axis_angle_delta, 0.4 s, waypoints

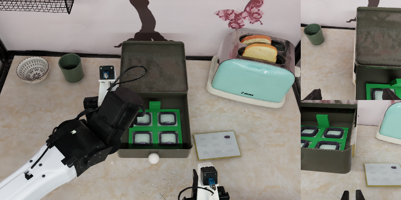R 218 -126 191, 94 11 -32, 12 -99 1, 10. L 378 85 278, 84 5 -54, 6 -100 1, 67. Camera 5 0 867, 54 -1 -84, 1 -100 2

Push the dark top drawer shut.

right position: 0.0 0.0 0.0; gripper: 0.9
left position: -1.3 4.6 -0.5; rotation: 0.03 0.32 -0.95 2.9; gripper: 7.3
